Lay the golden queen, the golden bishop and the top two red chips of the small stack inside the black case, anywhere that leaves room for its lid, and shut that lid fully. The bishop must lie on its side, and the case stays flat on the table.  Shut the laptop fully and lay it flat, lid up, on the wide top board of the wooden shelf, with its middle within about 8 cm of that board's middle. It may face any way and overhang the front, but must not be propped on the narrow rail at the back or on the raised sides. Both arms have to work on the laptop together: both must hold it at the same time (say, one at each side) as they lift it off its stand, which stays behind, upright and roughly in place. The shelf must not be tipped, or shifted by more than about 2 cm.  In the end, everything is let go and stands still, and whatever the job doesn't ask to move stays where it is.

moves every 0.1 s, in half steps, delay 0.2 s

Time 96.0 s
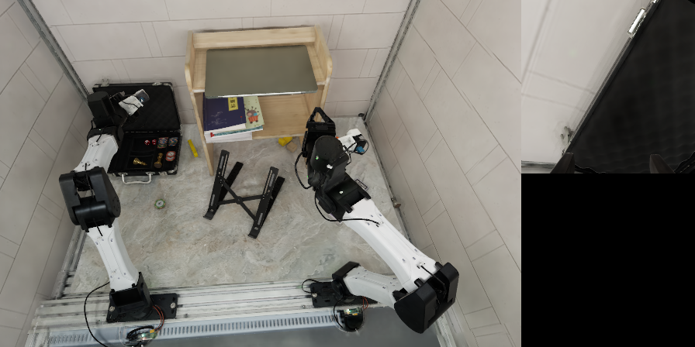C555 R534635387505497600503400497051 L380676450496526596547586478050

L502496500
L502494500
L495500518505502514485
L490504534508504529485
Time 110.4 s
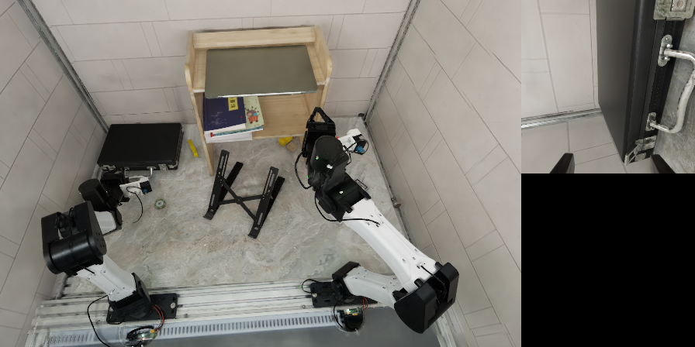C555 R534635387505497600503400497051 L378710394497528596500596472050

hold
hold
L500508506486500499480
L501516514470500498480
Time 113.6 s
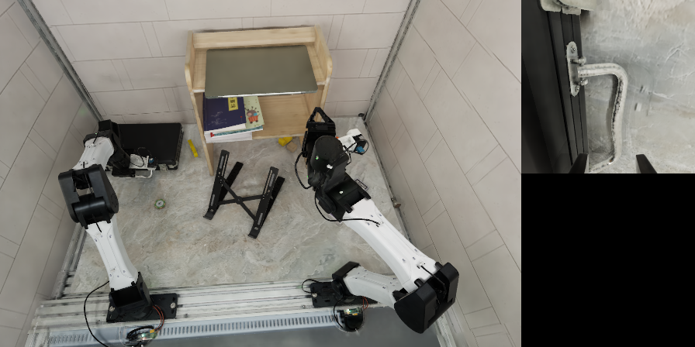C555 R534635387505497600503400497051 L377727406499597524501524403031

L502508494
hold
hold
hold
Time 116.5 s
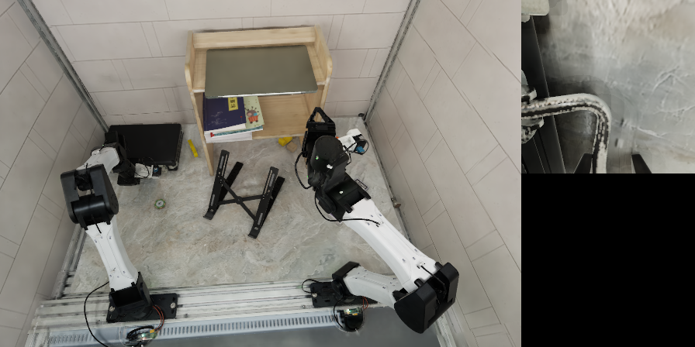C555 R534635387505497600503400497051 L378737404497597525501525403025

L499504480492500498500
L501504482492500498500
L501502488
L500502494
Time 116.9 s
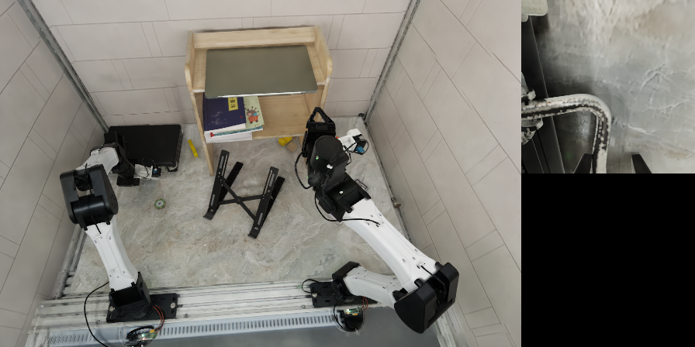C555 R534635387505497600503400497051 L378737402498597523501523403025

hold
L498500504
L498498506
L498498506
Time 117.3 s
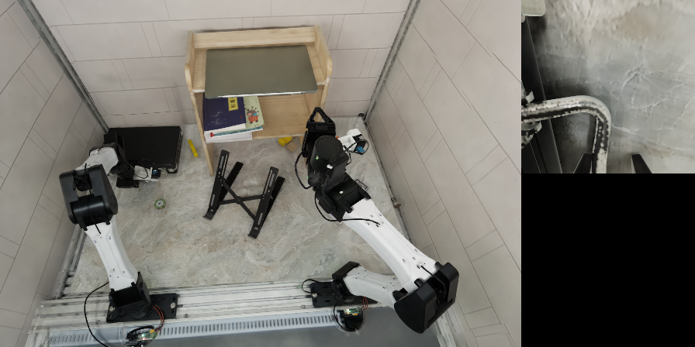C555 R534635387505497600503400497051 L378737400499598520501520402025

L497496512
L497490518
L497468514
L497450514
L498414502508500502500
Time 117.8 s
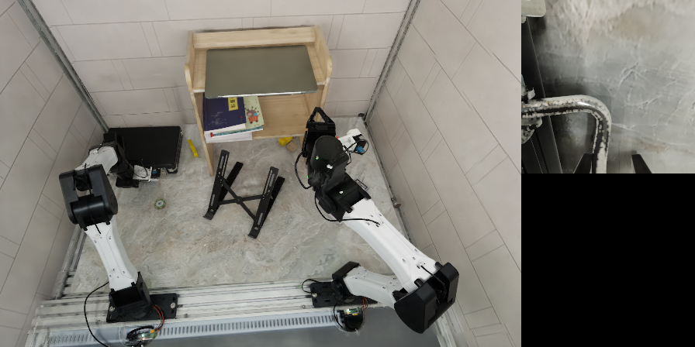C555 R534635387505497600503400497051 L378737400499598519501519402025

L497380488510500503500
L497392490512500503500
L496416500512500503500
L495452522516500505500
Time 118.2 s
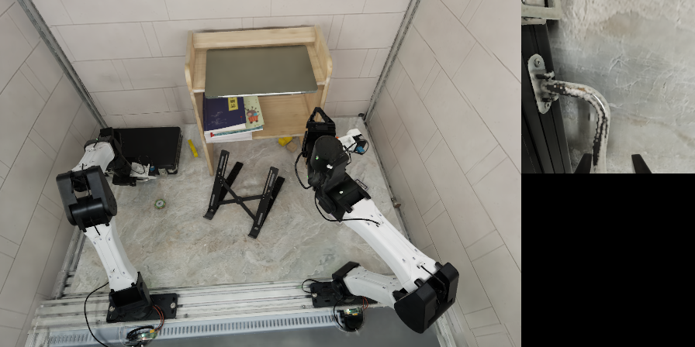C555 R534635387505497600503400497051 L379728396500599515501515401025

L496476534518500505500
L496478540520500505500
L496478544520500505500
L496478542520500505500
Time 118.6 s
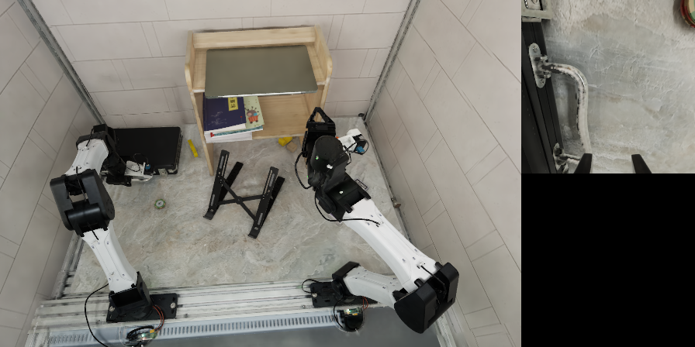C555 R534635387505497600503400497051 L378722392501599512502512401025

L496478540520502505500
L494482532516500503500
L497484524512500503500
L499488516508500500500
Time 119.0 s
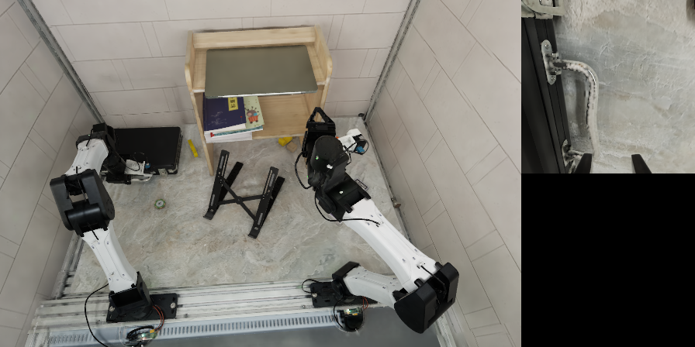C555 R534635387505497600503400497051 L378722394500599516502516401025

L502492508
L502498502
L504500498
L504500498
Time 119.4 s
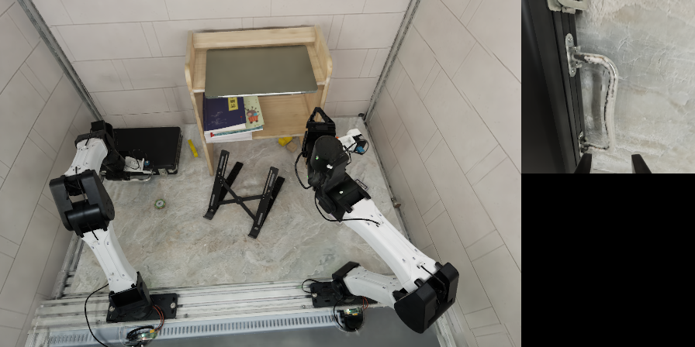C555 R534635387505497600503400497051 L377720397498598521502521402025

L504500498
L504500498
L504500498
L502502498
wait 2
L502522508500500500482
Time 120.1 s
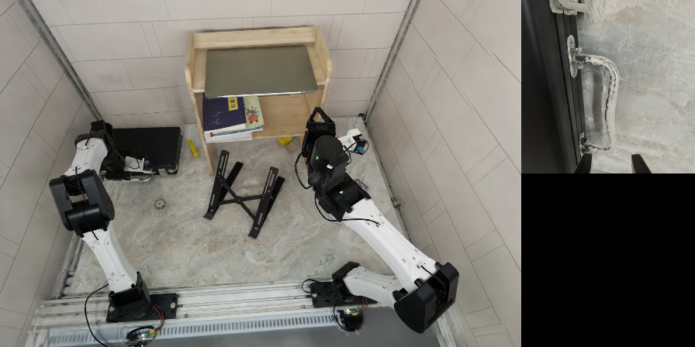C555 R534635387505497600503400497051 L377720397499598521502521402025

L501542518500500500482
L499544518498500500492
L499560514
L498574508494500500500
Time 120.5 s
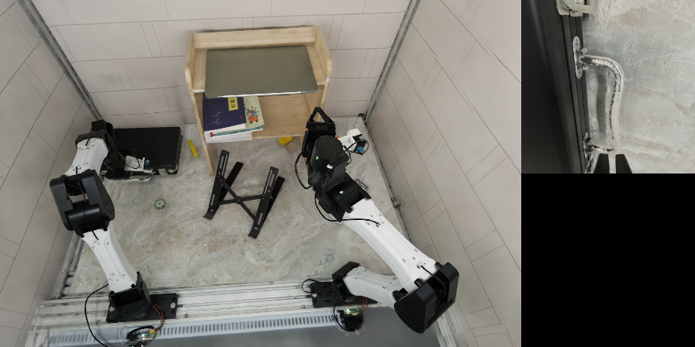C555 R534635387505497600503400497051 L377720399498597523501523403004

L498572506494500500500
L500574500492500500500
L498572498492500500500
L498570496492500498500
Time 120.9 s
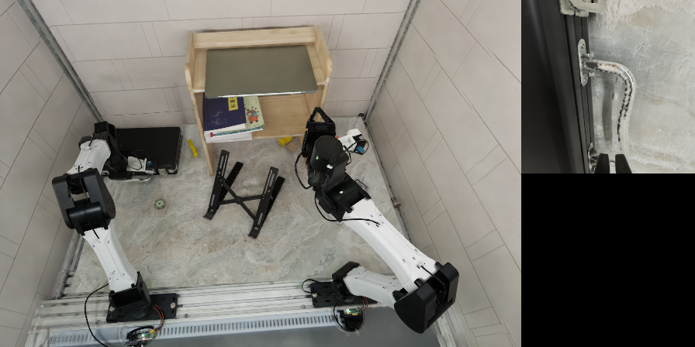C555 R534635387505497600503400497051 L377723400498597524501524403004

L498564494492498498500
L498562494492498498500
L500562494492500498500
L500566494490500497500
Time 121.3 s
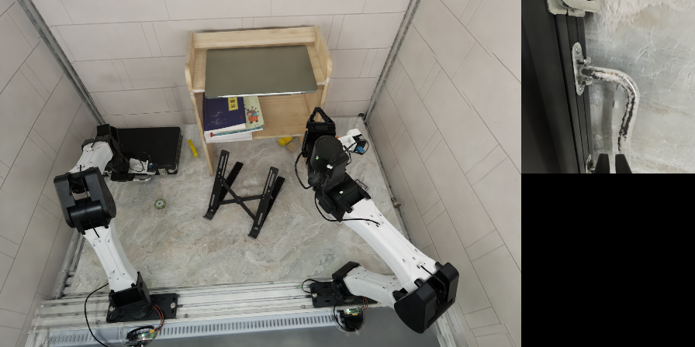C555 R534635387505497600503400497051 L377726401498597524501524403004

L500568494490500497500
L500562492490500497500
L501554490490500497500
L501550488490500499500
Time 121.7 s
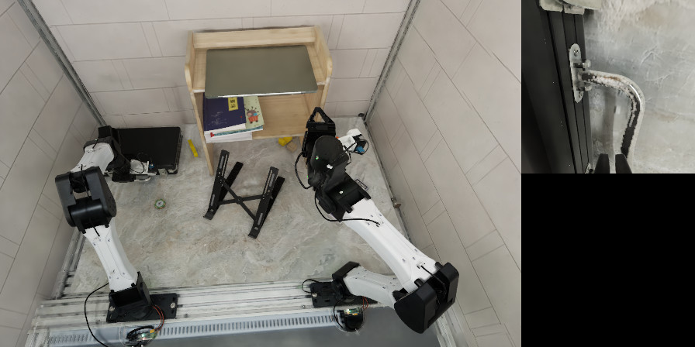C555 R534635387505497600503400497051 L377729402498597525501525403004

L501548488490500499500
L501548488490500497500
L501548488490500497500
L501542488490500499500
L501530488492500500500
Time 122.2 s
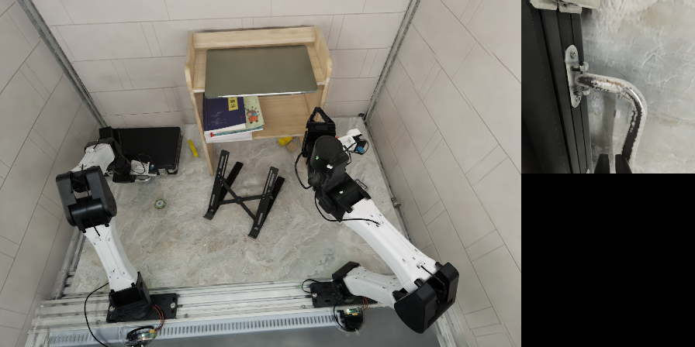C555 R534635387505497600503400497051 L377730402498597525501525403004

L501514488494500500500
L501508486494500500500
L501506484494500500500
L501506486494500500500
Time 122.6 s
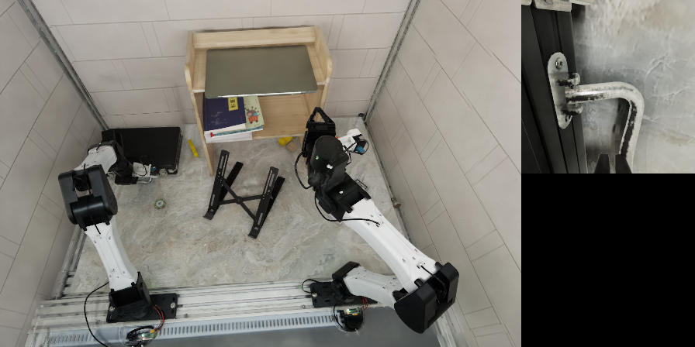C555 R534635387505497600503400497051 L377735403498597524501524403004

L503506486492500500500
L503506486492500500500
L503504486492500500500
L501504486494500500500
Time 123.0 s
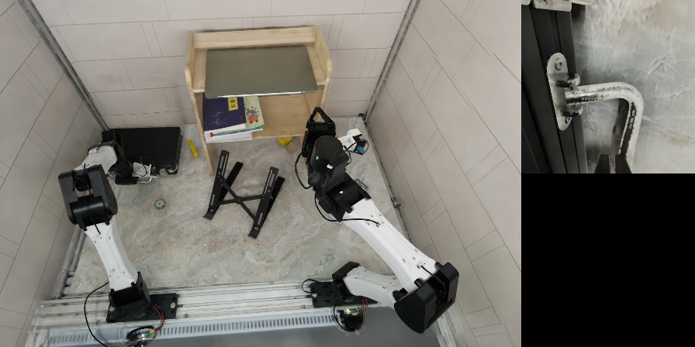C555 R534635387505497600503400497051 L377735403498597525501525403004

L501504486494500500500
L501504488
L501504490
L500502492
L500502494
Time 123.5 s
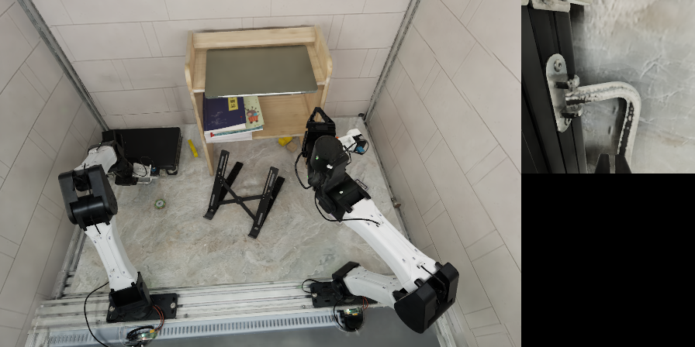C555 R534635387505497600503400497051 L377735402499597523501523403004

L500502496
L500482498
L500462502
L500432492
L498406496
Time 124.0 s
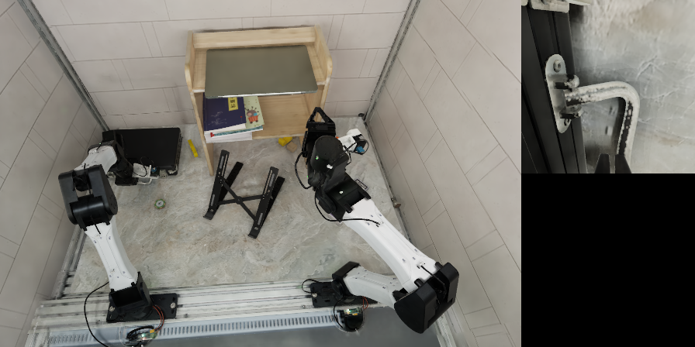C555 R534635387505497600503400497051 L377735402499597522501523403004

L493410522518500503500
L490414541528500506500
L487424553532500508500
L485434559534500508500
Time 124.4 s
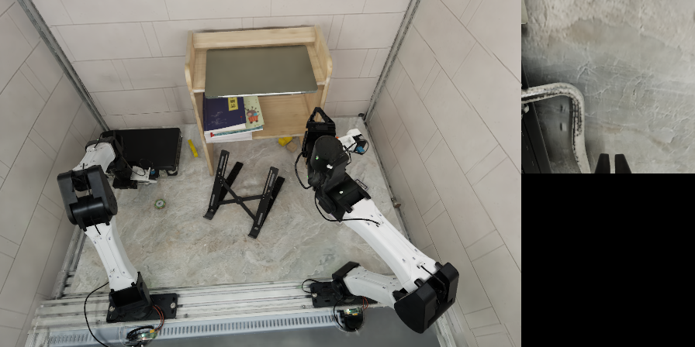C555 R534635387505497600503400497051 L380732393502600507502507400004

L484438563534500508500
L484438565536500508500
L485442561534500508500
L489458549528500506500
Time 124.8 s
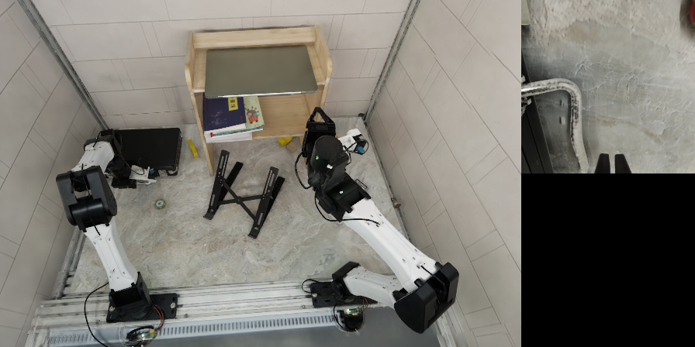C555 R534635387505497600503400497051 L380730392502600507502506400004

L492480538518500503500
L497498524510500501500
L499506514
L502510506
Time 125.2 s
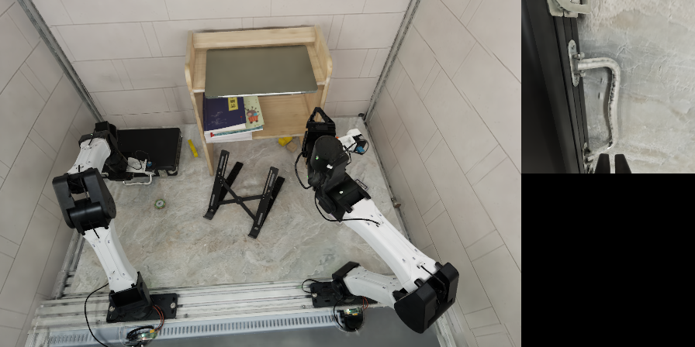C555 R534635387505497600503400497051 L378722398498598519501519402004

L502510502
L502510498
L502510496
L502510496
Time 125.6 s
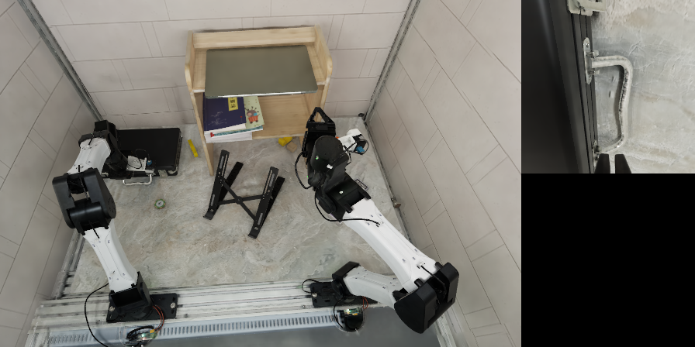C555 R534635387505497600503400497051 L378722400498598522501522402004

L500510496
L500510496
L500510496
L500508496
L500506498
hold
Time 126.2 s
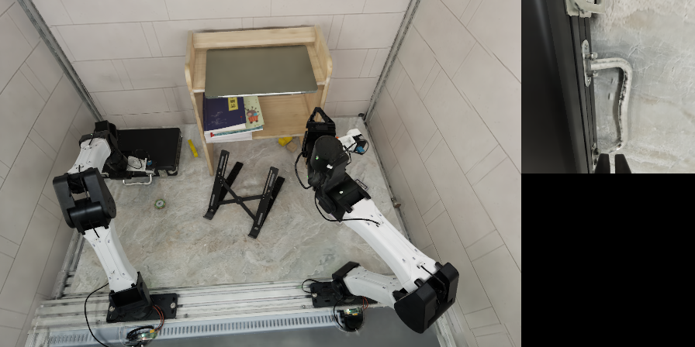C555 R534635387505497600503400497051 L378723400498598521501521402004

L501482482500500500540
L502460466500500500540
L503446454500500500528
L501430448502500500508
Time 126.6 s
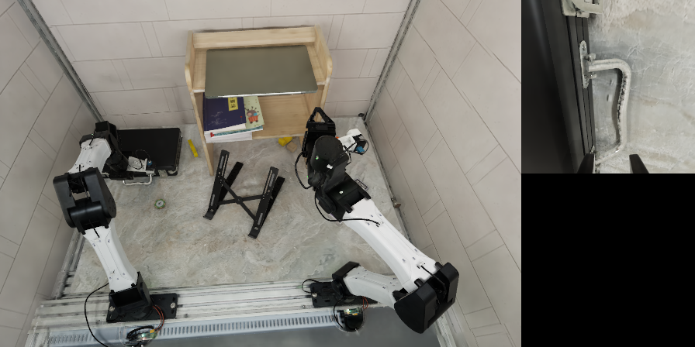C555 R534635387505497600503400497051 L378723399499598520501520402032

L498436462
L499458474
L501478482
L501488484
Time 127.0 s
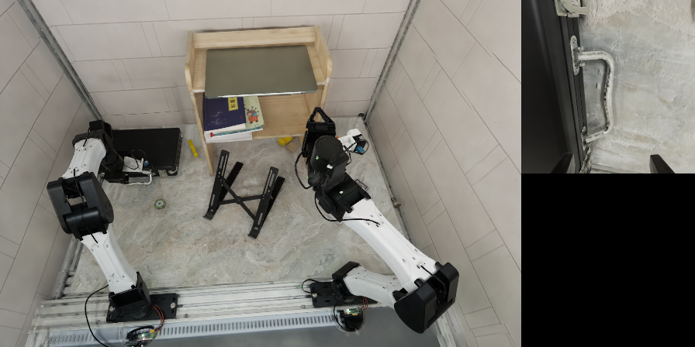C555 R534635387505497600503400497051 L378717395499598521502521402050

L501488486
L501486488
L498484492
L498482496
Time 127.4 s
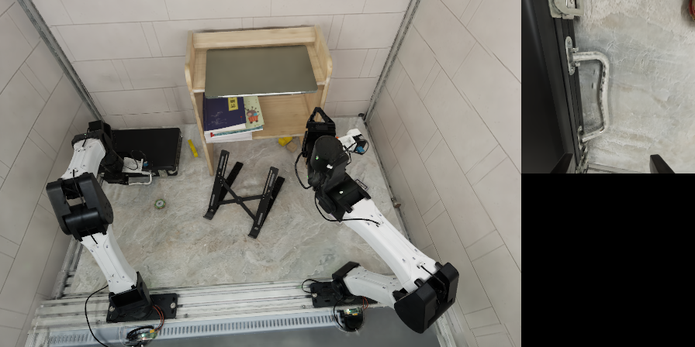C555 R534635387505497600503400497051 L378717393499598520502520402050

L498488498
hold
hold
L500504500
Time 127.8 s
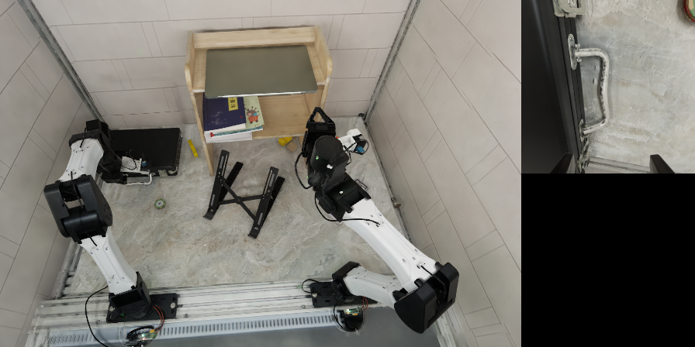C555 R534635387505497600503400497051 L378714393499598521501521402050

L500504500
L500504500
L500504500
L500504500
